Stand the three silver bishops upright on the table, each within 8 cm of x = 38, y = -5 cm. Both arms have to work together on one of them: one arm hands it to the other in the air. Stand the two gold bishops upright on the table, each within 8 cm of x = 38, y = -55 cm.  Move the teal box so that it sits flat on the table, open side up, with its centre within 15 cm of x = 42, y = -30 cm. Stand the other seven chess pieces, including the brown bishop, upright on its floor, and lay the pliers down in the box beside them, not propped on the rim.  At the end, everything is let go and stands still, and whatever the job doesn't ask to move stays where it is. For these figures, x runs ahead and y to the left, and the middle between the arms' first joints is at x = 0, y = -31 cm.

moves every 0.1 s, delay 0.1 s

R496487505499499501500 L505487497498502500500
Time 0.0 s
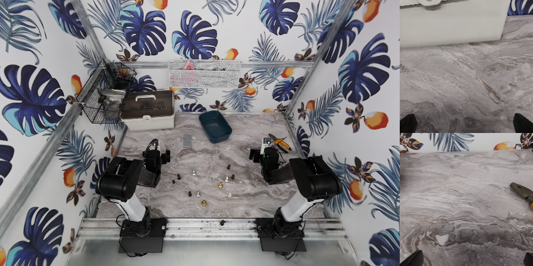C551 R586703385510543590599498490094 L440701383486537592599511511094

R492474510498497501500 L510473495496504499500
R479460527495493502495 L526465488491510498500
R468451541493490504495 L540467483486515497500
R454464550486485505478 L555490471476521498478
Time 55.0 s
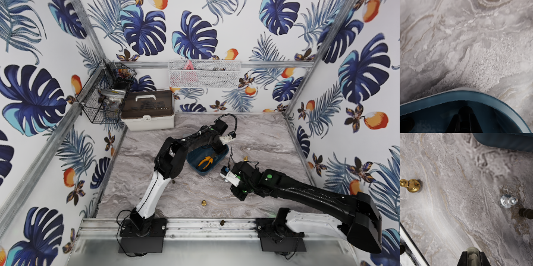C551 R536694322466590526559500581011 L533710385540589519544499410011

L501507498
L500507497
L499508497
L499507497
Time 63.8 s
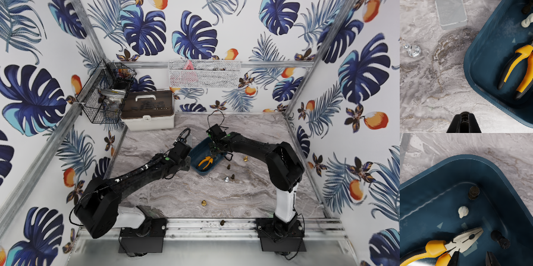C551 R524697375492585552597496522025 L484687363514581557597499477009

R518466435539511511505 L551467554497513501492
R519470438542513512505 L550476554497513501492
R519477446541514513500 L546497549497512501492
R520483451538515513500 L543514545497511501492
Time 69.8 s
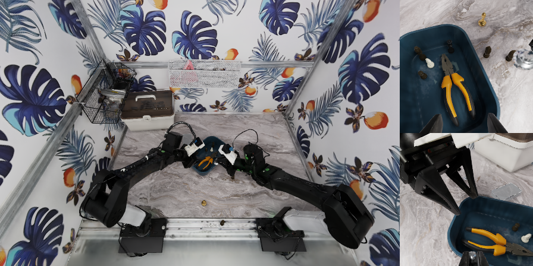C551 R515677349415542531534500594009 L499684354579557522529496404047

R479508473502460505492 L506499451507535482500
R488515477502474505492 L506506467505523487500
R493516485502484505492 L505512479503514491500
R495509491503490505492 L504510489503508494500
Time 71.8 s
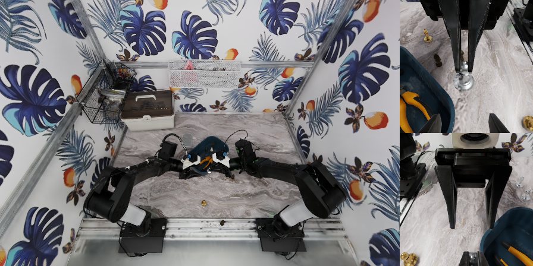C551 R510684343407537500499499600009 L500690342590543499499499400048

hold
hold
L510500502
L519502502
L528504504
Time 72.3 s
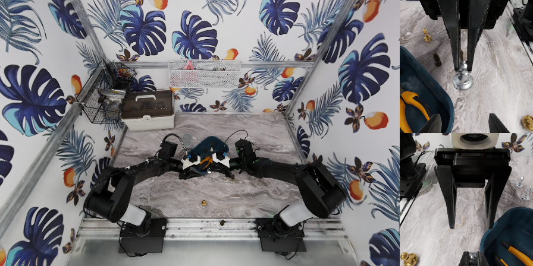C551 R510684343407537500499499600009 L502689341590543498498500400048

L533508506
L526508510500496501500
L519505512501495500500
L511502513501494500500
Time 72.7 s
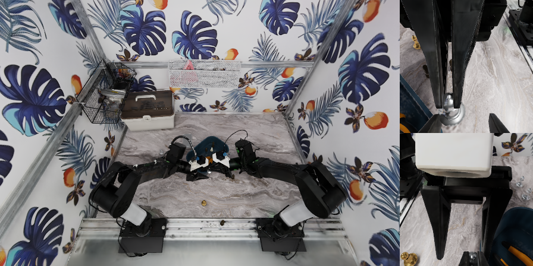C551 R510684342407537500499499600009 L510691340590543496496500400048

L507502511501495500500
L504503509500496501500
L503504508500497501500
L503505507500497501500
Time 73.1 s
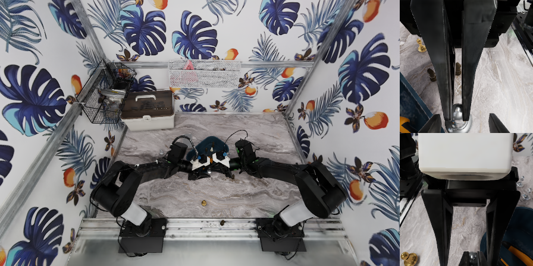C551 R510684342407537500499499600009 L511690341591542498498501400048

L503506507500497501500
L502505505
L502502504
L501500502500499500460
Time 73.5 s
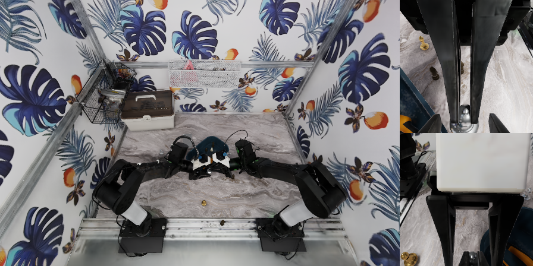C551 R510684342407537500499499600009 L512692343590543500500500400048

L501500501500500500460
L500500500500500500472
L500500500500500500478
L500500500500500500478
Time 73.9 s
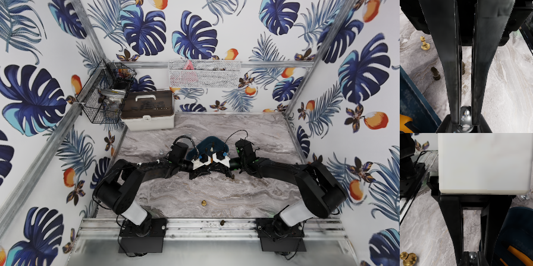C551 R510684343407538500500499600009 L512692343590543500500500400024

L500500500500500500478
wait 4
R499500499499500500521
R499500499499500500521
R500500500500500500516
hold
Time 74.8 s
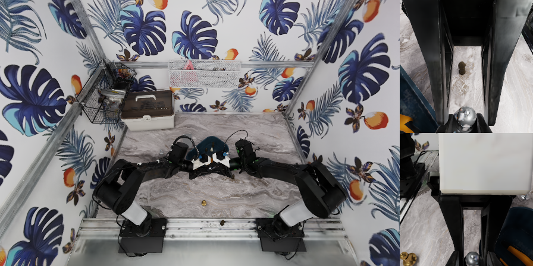C551 R510684343407538500500499600028 L512692343590543500500500400024

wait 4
R505497500
R510494500
R519489499 L494500502500498500490
R526481498 L488500505500495500490
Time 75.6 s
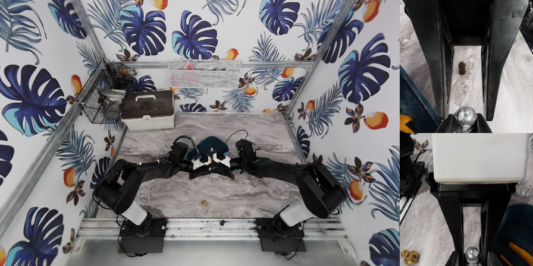C551 R513685343408539501501501600028 L512692343590543500500500400024

R518481493502499499500 L468500514500488500490
R506485487502499496500 L450501521500480500490
R493492477501502486500 L432500529500473500490
R486494470501506478500 L426499531501470500490
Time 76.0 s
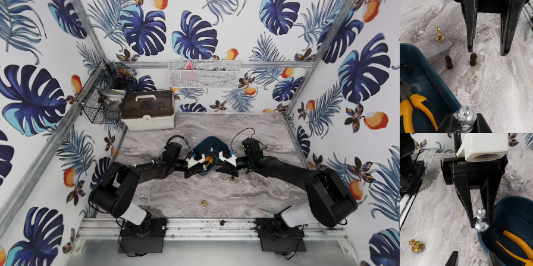C551 R517683341410543502503502600028 L500692349589543516517500402024

R482494464500511469500 L423499533500468500490
R484496465499517463500 L421501532500468500490
R488508465496521458500 L421501531500468500490
R494520466495525455500 L422502530500468500490
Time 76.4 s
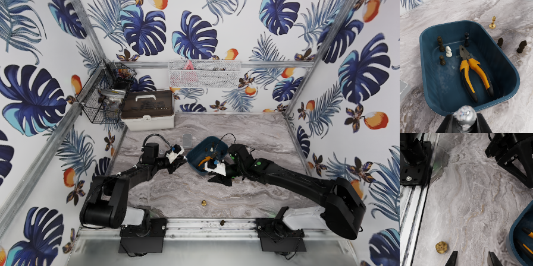C551 R506678324426567503505500600028 L474691362578543547551500414024

R499534471494525456500 L428509527500471500490
R504543475493525458500 L434516525500473500490
R509542485496521468500 L452529518499480500490
R509537492498517477500 L466537511499485500490
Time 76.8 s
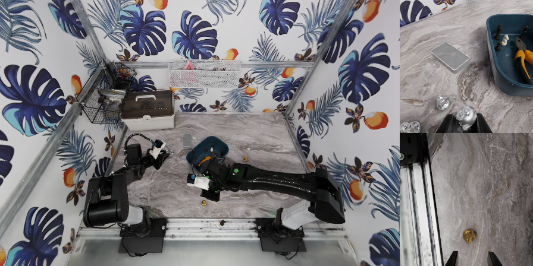C551 R501691313460592506521503598028 L453695372561543567574499433024

R508529499501512488500 L482536505501492500490
R503523503502507495500 L489532503503495501490
R500517504503504499500 L493522503505497501490
R500517503502502500500 L495516502505497502490
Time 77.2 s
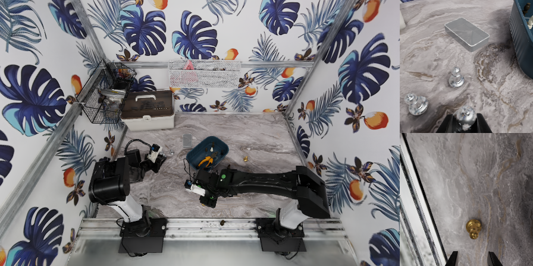C551 R503699312471595507530502595028 L450708372557545568578496437024

R498511502 L495506501505498502490
R498506502 L496501500504498501490
R498502502 L497499499503498501490
R499502502 L497502497
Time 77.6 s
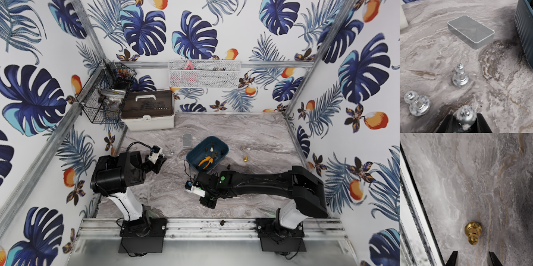C551 R503702312471595508531502595028 L449709374556543571578500438024

R500502501 L498504495
R501502501 L498505494
R501502501 L498505495
R501502500 L498502498
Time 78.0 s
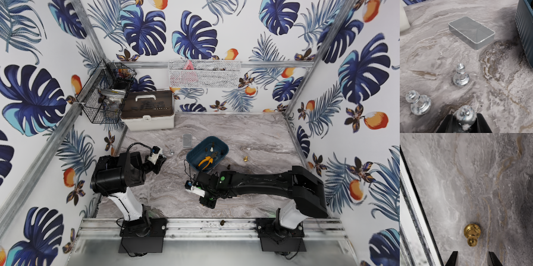C551 R503702312471595509531501595028 L449709373556543571579500438024

L498501499
hold
hold
hold
